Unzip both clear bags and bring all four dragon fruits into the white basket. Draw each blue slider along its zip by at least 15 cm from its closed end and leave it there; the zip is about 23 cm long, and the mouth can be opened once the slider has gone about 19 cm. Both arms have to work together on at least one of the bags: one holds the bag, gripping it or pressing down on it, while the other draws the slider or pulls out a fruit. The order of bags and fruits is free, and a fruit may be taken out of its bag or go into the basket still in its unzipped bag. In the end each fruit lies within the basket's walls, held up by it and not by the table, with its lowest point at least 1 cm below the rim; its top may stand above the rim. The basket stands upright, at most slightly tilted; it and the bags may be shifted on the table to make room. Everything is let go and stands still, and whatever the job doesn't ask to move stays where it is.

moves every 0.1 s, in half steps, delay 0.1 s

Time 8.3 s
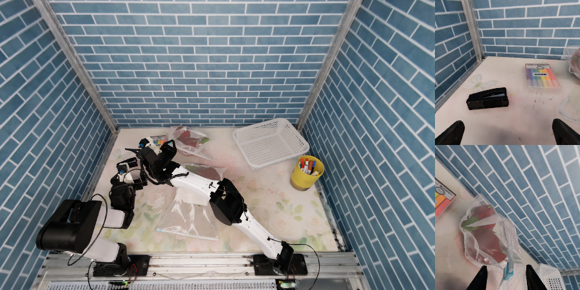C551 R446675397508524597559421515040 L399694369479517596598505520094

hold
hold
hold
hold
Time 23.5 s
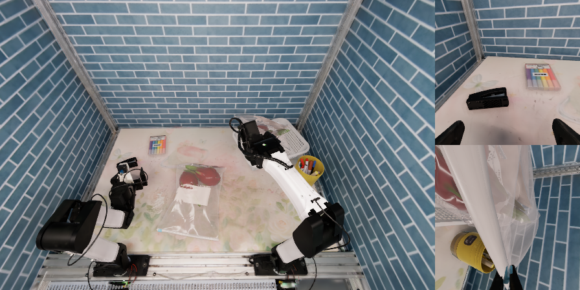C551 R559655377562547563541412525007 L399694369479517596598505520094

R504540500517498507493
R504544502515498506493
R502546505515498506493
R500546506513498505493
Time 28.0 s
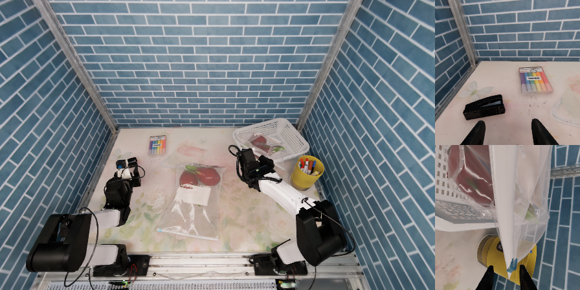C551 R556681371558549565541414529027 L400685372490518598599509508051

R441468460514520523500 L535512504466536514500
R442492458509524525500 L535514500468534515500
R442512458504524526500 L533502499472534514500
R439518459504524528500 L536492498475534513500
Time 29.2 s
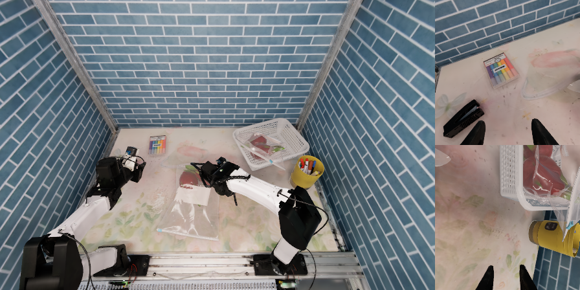C551 R526686353548570553571433524027 L411681373521547586592519467051

R441510475503516523500 L534486492488524508500
R444510474501518522500 L539494490485526509500
R437510474501520524500 L541502489483528510500
R422514469501520529500 L548498490480532511500
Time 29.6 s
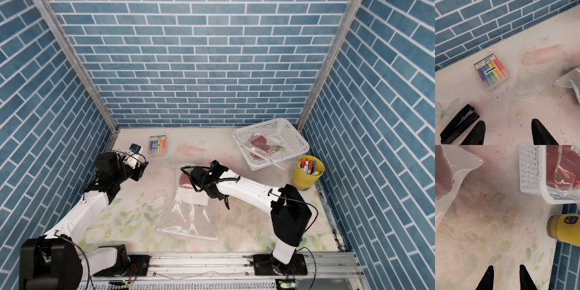C551 R516689348542576549578442522027 L416679373529552580587520455051

R440510477501516522500 L536498491486524507500
R443512476500518522500 L537498490485524509500
R437512474501520524500 L542504487484526508500
R422516469500520526500 L550498489483532510500
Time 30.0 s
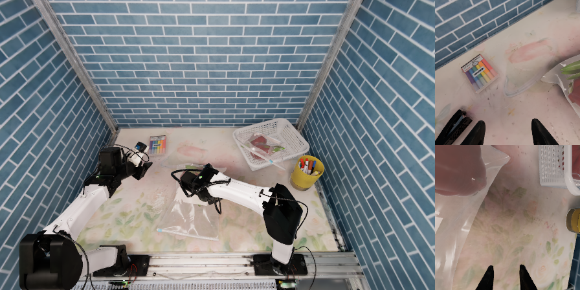C551 R507692343536582544585452520027 L421678373535559573581520445051

R437512475500516520500 L539498490488526508500
R438512476500518522500 L540500488486526507500
R435514475499520523500 L542504487484526508500
R423516467497520527500 L552502489483530510500
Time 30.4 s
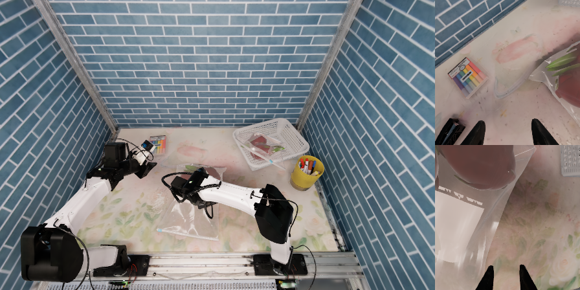C551 R497695337530587539591461517027 L426677373541565564573519434051

R437514475500516520500 L541500489486524507500
R435514475500518522500 L541504485486526507500
R428516476501520524500 L544506484484526508500
R413518470499520528500 L555504484484532508500
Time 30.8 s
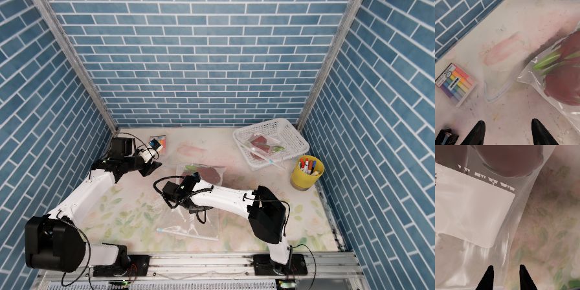C551 R488698331524591534594470514027 L432677373545570555565517426051

R429514479501516522500 L543502486487526505500
R429514479499518523500 L543504481486526507500
R422514478500520526500 L546506478484526508500
R408516470498520530500 L559506479482530507500
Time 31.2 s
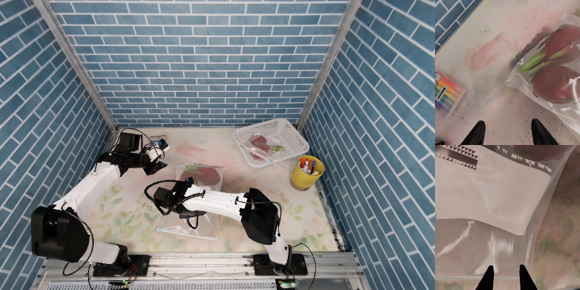C551 R478701326517594530597480509027 L439677373548575545555515418051

R427514478499516523500 L543506481484524506500
R425514477499518523500 L541510476484524506500
R421512477498520525500 L547510470482526507500
R406512471498522530500 L561508469482532507500
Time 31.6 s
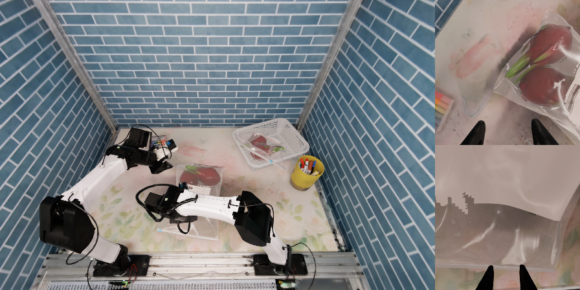C551 R468703321509596526599490505027 L446678372550579535545511411051

R426510475499516523500 L547508472485526505500
R424512474499518523500 L544512467484524506500
R419510475498520525500 L549514460482526506500
R410512473497520527500 L558512461482528507500
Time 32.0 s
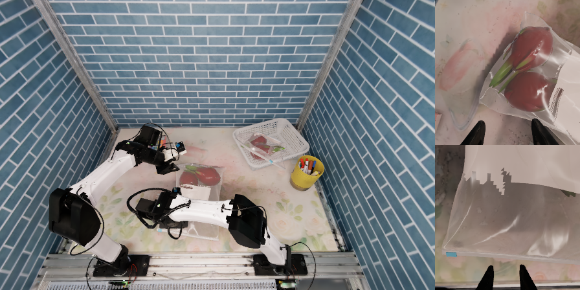C551 R458705315500597523600500500027 L454679370551583524533507406051

R423512476497518523500 L550510465484524506500
R436516482498518521500 L536518465485520505500
R444518489499516519500 L528522469486518503500
R447520491499516517500 L528524470486518503500
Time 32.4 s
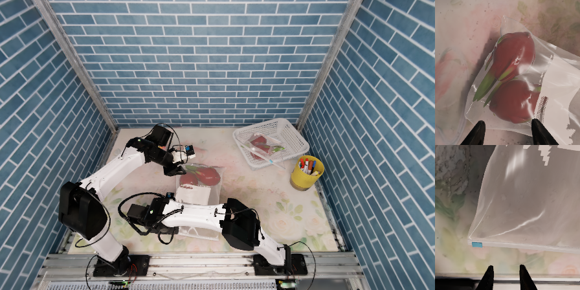C551 R450707310493598519600508494027 L461681366550585515524503403051

R451520492500514515500 L527522472488516503500
R455518494502512516500 L526514474490514502500
R458512497503512514500 L522510479491512501500
R460510498503510514500 L519508482491512501500
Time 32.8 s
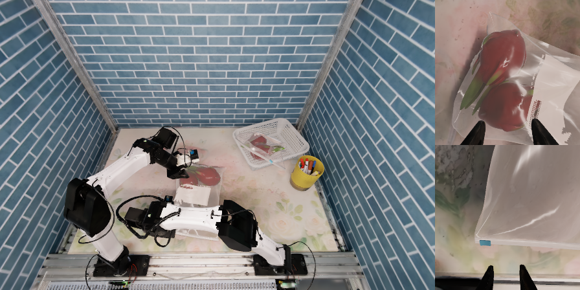C551 R446709308489598518599512491027 L465685364549587509518500402051

R464514498502510512500 L516510483491512501500
R466516499502510510500 L517510479491512501500
R468518498502510510500 L517508479492512499500
R474514500503508508500 L514504482492510499500
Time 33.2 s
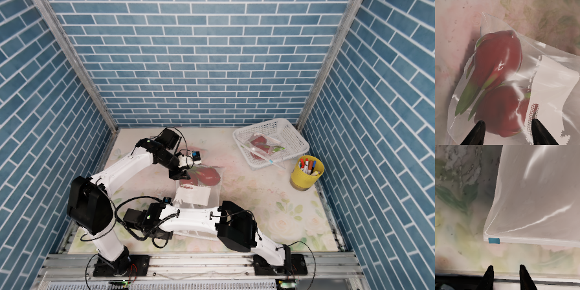C551 R443711307487598517598515489027 L466686363549587507515499401051

R477510503504508506500 L511502485494508500500
R483510504503506503500 L507502488494506500500
R485510505503506503500 L507500488494506500500
R485510505503506503500 L507500488494506500500
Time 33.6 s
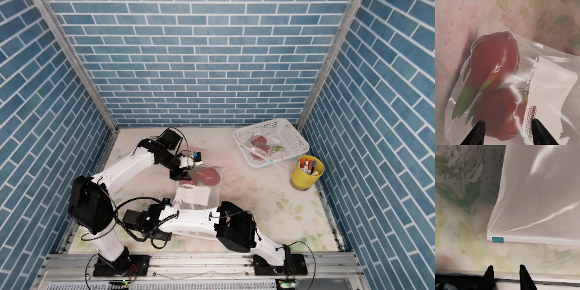C551 R442711307485597517598517489027 L467686363549587506514499401051

R484510506506506502500 L505500487494504500500
R487508505504506502500 L505502489494504500500
R489502506506504502500 L502502490
R491492507505502504500 L502500496
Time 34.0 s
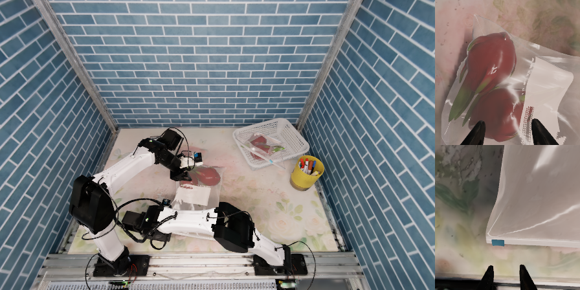C551 R441713306486598517598516487027 L467687362549587503512496401051

R494490508
R498490506
R498492504
R499494502
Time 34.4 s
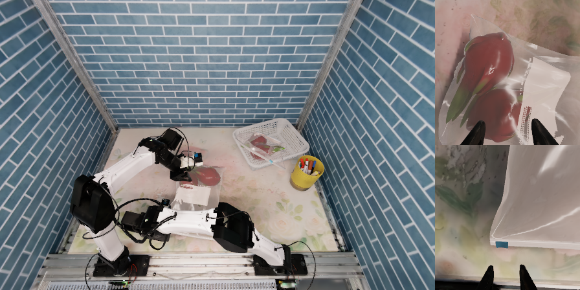C551 R440713307485597519597518486027 L468686362549587502512495401051

R500494500
R500494500
R502496501
R502496501
R502496501
R502496501
R502496501
R502496501
R500496500
hold
R501496498
R496516500 L486516496502498501500
R488534502 L475530492502496501500
R490534502 L475532492
